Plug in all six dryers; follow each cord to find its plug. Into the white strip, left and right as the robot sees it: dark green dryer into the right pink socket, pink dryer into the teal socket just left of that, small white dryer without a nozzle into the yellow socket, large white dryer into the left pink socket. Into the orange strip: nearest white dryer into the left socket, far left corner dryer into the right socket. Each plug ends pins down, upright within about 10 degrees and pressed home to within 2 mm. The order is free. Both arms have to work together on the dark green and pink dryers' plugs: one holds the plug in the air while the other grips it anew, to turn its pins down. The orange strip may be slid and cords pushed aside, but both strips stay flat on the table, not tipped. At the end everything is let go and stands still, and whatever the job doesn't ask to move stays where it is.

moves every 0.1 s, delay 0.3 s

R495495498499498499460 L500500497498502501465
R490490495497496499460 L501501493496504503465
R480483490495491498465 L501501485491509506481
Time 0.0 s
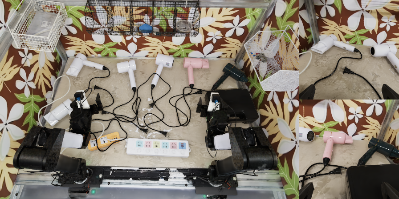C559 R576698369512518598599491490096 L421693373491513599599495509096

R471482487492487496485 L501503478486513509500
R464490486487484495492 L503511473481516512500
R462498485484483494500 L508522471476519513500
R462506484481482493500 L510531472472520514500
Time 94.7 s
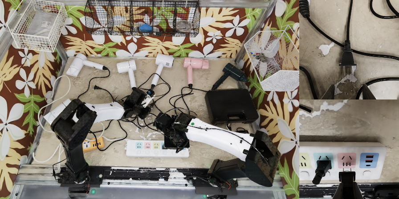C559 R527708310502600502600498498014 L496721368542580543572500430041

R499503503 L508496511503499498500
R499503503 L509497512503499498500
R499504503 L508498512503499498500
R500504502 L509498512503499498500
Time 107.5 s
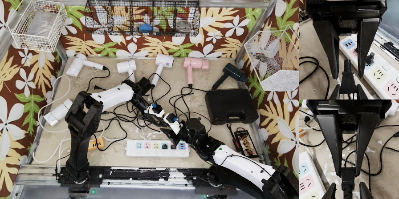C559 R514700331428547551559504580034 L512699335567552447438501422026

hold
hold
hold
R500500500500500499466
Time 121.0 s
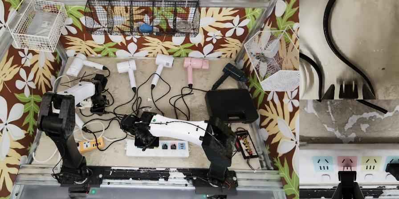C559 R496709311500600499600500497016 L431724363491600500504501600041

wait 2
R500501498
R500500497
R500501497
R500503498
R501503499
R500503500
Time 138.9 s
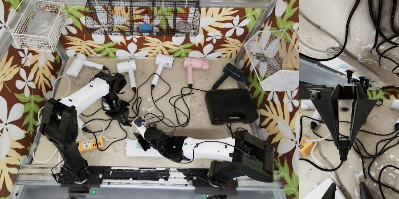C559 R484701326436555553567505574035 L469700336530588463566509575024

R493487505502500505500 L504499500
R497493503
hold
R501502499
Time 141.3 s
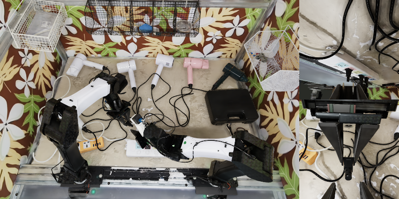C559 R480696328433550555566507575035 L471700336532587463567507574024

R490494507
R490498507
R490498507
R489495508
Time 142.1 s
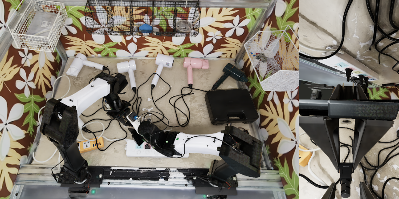C559 R477700331436554554567506574035 L471700336532587463567507574024

R493487504502500504500
R493487504502500504500
R494488503502500503500
R496492502
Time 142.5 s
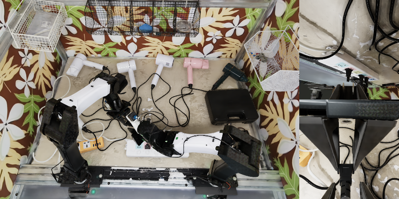C559 R477700332436554554567506574035 L471700336532587463567507574024

R499497501
hold
hold
hold
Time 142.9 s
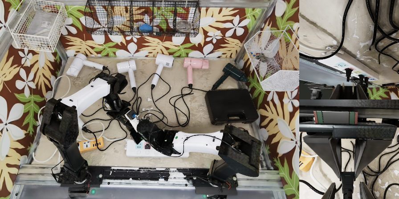C559 R475697332434551555567507574035 L471700336532587463567507574024

R500500500500500500465
R500500500500500500465
R500500500499500500486
R500500500499500500487
R500500500500500500487
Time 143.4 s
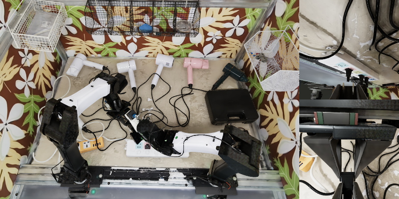C559 R475697333434551555567507574014 L471700336532587463567507574024

R500500500500500500487
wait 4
L500500500500500500518
L500500500500500500518
L500500500500500500515
hold
hold
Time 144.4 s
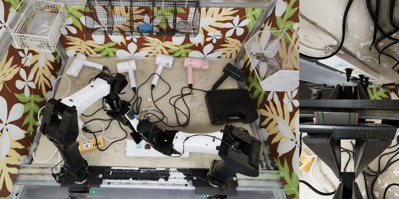C559 R475697333434551555567507574014 L471700336532587463567507574033

hold
R501499499 L498495502
R502499498 L496490504
R509494493499500500490 L492480510502500501500
R516489488 L488473515504500501500
R520488485494504497490 L481474523509497505500
R523493485489508494490 L475478527512495509500
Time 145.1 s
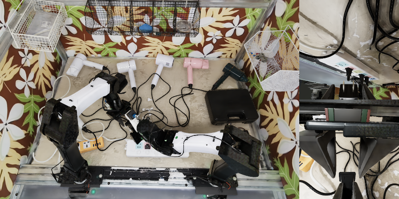C559 R475697333434551555567507574014 L471699336532587463567507574041

R524504484483512489490 L472483531515493514500
R525506485480514487490 L470484536517491516500
R529506485479516486490 L469487539517489518500
R532507484479517485490 L468490541517487519500
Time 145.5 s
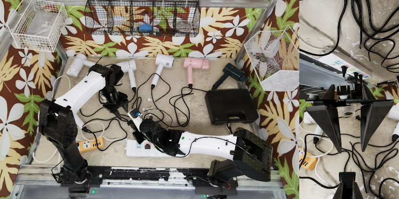C559 R479691330436554555569510571014 L467691344530591472565501576041

R534509482478518484490 L467494542517487521500
R535511481478518484490 L467499544516486522500
R536514482478518483490 L467504547516486522500
R537518481477517481490 L466507550515485523500
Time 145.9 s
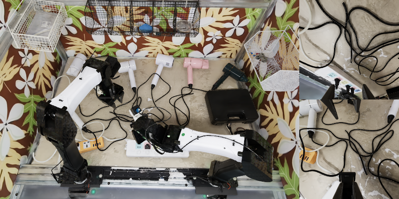C559 R482689327448569550579517559014 L460687355517598490559498581041

R536519479477516481490 L465509550515485523500
R536518478477516482490 L465509551515485524500
R531516482482512485490 L473506539512489518500
R530515482482512486490 L473507539512489518500
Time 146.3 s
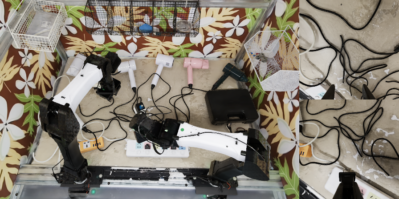C559 R488688323462582542589519542014 L452688366498600504550498587041

R531514483482513486490 L472508540511489519500
R526511486485511487490 L475507536510490516500
R527511485484511487490 L473512537509490517500
R528511483483511486490 L471513537509490519500
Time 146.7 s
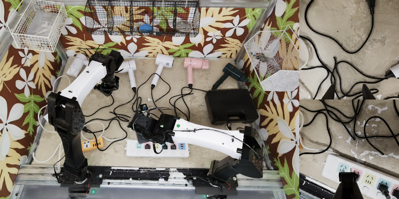C559 R493690319475592531595517528014 L446692376479597511541498591041

R527510485484510487490 L474510536509491517500
R527510484484511487490 L473515537508491518500
R528511483484511486490 L471517536507491519500
R527510483484510487490 L472517535506491519500
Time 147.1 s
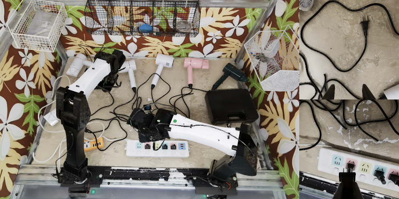C559 R497691317484597520598513516014 L440696385464592514534499594041

R525518484486509488490 L473520529504492518500
R523522485489507489490 L476518521502494516500
R521525487491505490490 L479515515501495514500
R520527487492504489490 L481512512501496512500
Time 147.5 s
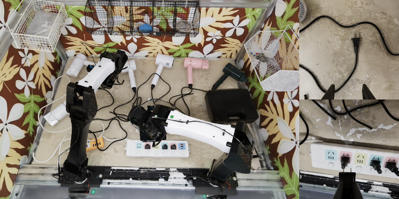C559 R500693315490599508599509505014 L435703396450585516528499596041

R518523490493503491490 L484508510501496509500
R515521492495502492490 L486508506501497508500
R514519493496502493490 L488507504501498506500
R514519493497501493490 L489509503501498505500
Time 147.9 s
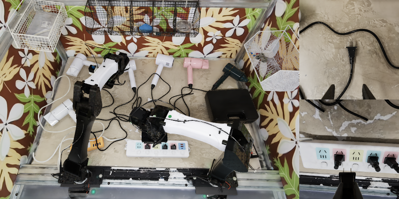C559 R502697313494600502600506500014 L432709400442580514524501597041

R514519493497501493490 L490511502500498505500
R515519493497501493490 L490513503500498505500
R514519493497501493490 L490515503500499505500
R514517493497501493490 L491514503500499505500
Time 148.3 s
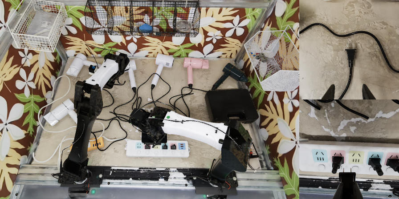C559 R502701312495600501600505499014 L431710401440579513523501597041

R514514493497501493490 L491511502501499504500
R515511493497501493490 L491508503501499504500
R515510493497501493490 L491507502501499504500
R516510493497501493490 L491504503501499504500
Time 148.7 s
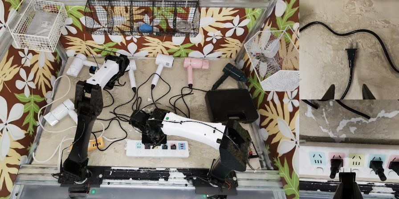C559 R502703312495600501600505499014 L431713401440579513523501597041

R515508493497501493490 L491504503501499504500
R511505495498501495490 L492503502501499504500
R508502497498500496490 L494504501500499503500
R505500498 L497504500
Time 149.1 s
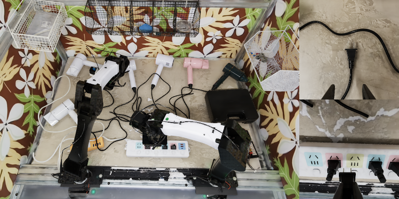C559 R503705312497600500600503498014 L431714401439578513523501597041

R503500499 L500503500
hold
L501498500
L501497500
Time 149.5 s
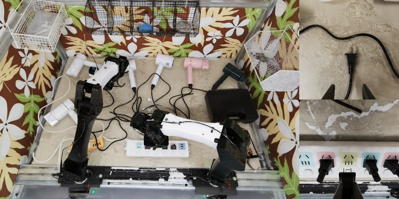C559 R506706310500600498600500498014 L429715402437576513522502598041

L501497500
L501497500
L501497500
L501497501
L501497500
L501498500
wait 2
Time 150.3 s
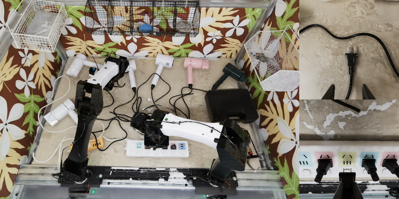C559 R506706310501600497600499498014 L429715402436576513522502598041

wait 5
R500503502 L495504503500500500483
R501508503 L490510506500500500483
R501508502 L490510506500500500491
R501509501 L487514506
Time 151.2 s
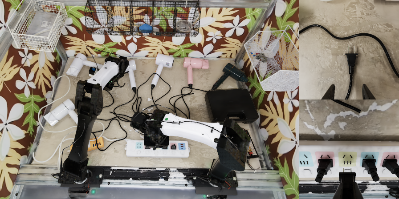C559 R506706310501600497600499498014 L429715402436576513522502598037

R502509499 L487517506
R502509498 L488520505
R503509498 L491517504
R503508498 L492518502
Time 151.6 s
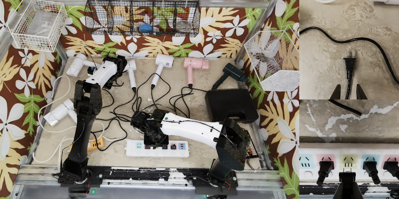C559 R505707312500600498600500498014 L426715403437576513520500598024

R503508498 L492519502
R502507498 L491520501
R502507498 L490519502
R502506499 L490519501
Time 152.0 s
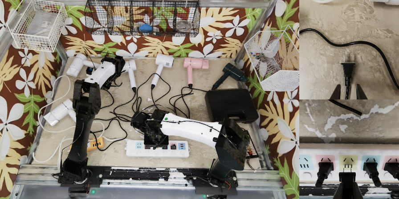C559 R506707311500600498600500498014 L424717404437576513521500598024

R501503499 L492517501
L494515501
L495513501
L496512500
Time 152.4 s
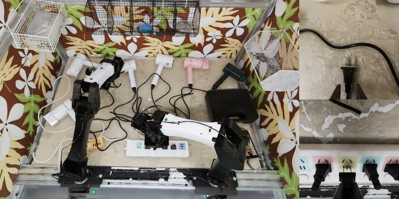C559 R506709311501600497600499498014 L422720404437577513521500598024

L496512500
L495512499
L495512499
L496511499
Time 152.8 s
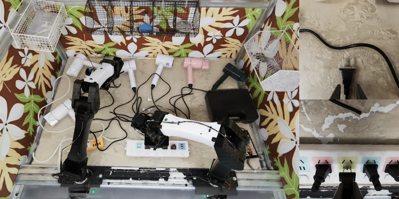C559 R506709311501600497600499498014 L422720405437577514521499598024

L497508500
L499503500
hold
hold
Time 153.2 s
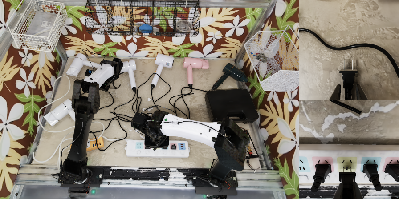C559 R506709311501600497600499498014 L421723405437577513521501598024

L500498500
L500498500
L500498500
L501497500
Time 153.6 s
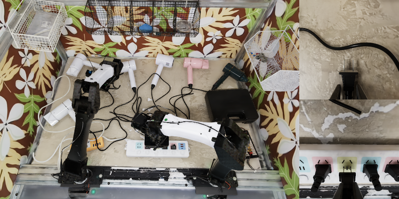C559 R506709311501600497600499498014 L421724404436576512521502598024

L501498501
L501498501
L500497500
L500498500
L501498500
L501498500
L500498500
L500498500
L500498500
L501498500
R500501500 L501498500
R500502500500500501490 L500498500
R500503500 L500498500
R499502500 L500498500
R497502501
R497502501
R497503501
R497504501
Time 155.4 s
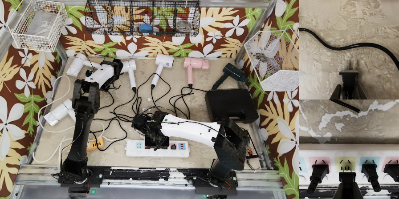C559 R507710311501600497600499498014 L421724404436576512521502598024

R497508501
R497512501
R497516501 L500498501
R497519501 L500498501
R498523501 L500498501
R498527501
R498527501
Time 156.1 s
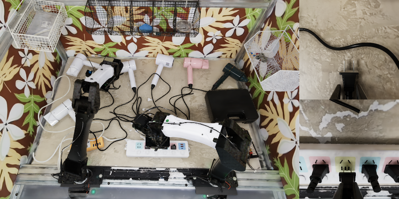C559 R507710311500600498600500498014 L421724404436576512521502598024

R498529501
R497532501
R497532501
R497532501
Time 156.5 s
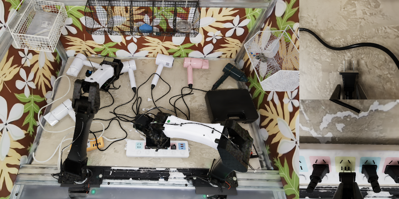C559 R507710311498600498600502498014 L421724404436576512521502598024

R497528501
R497524501 L501498501
R497520501 L501498501
R497516501 L501498501
R497516501
R497516501
R497516501
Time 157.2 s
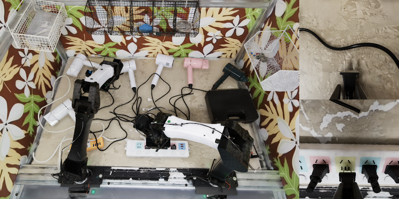C559 R507710311498600499600502498014 L421724404436576512521502598024

R498517501
R498517501
R497516501
R497516501
R498517501
R497517501
R497510501
R497502501
R497493502
R495484503
R495487503
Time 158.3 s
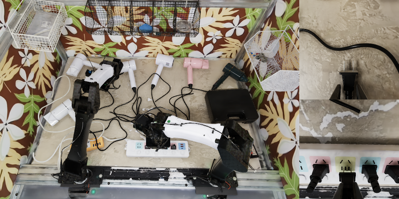C559 R507710311498600498600502498014 L421723404436576512521502598024

R496493502
hold
hold
hold
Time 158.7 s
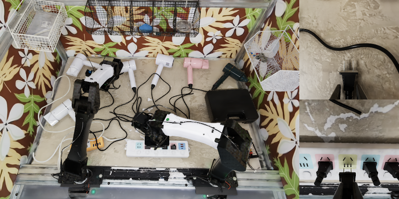C559 R506707311499600498600501498014 L421723404436576512521502598024

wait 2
R498500501
R498498502
R497497502
R498498502
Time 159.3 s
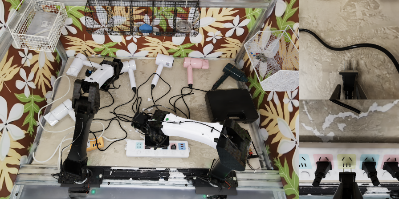C559 R506708311500600497600500498014 L421723404436576512521502598024

hold
hold
hold
R501502500501501500490
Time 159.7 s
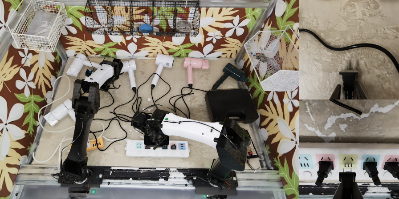C559 R506707311500600498600500498014 L421723404436576512521502598024

R502504499
R502506499
R502507499
R501507499
R500506500
R500505500
R501505500
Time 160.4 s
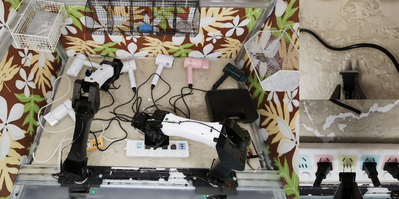C559 R506708311500600497600500498014 L421723404436576512521502598024

R501505499
R502505499
R501503500
hold
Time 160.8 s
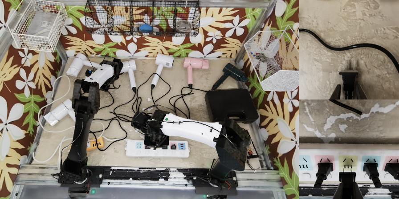C559 R506708311499600498600500498014 L421723404436576512521502598024

hold
hold
hold
hold
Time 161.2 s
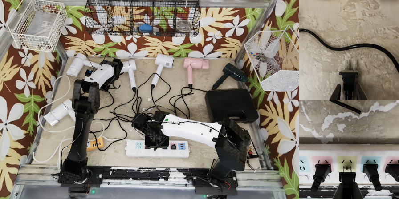C559 R506709311500600498600500497014 L421723404436576512521502598024

hold
hold
R500500499
R500501499
